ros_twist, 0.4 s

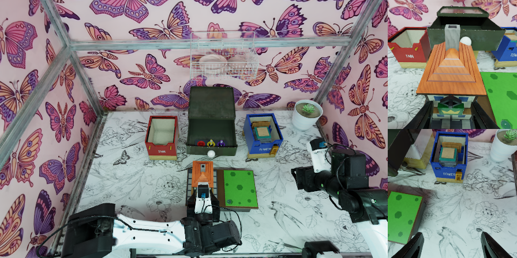R 233 -280 256, 71 10 -70, 14 -99 0, 71. L 197 46 171, 96 -3 -28, -3 -100 1, 46. Camera -123 71 906, 64 0 -77, -1 -100 -1

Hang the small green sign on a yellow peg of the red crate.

right_twist: {linear: {x: 0.000, y: 0.000, z: 0.000}, angular: {x: 0.00, y: 0.00, z: 0.00}}
right_gripper: {position: 0.070}
left_twist: {linear: {x: 0.001, y: 0.000, z: -0.001}, angular: {x: 0.01, y: 0.00, z: 0.00}}
left_gripper: {position: 0.046}
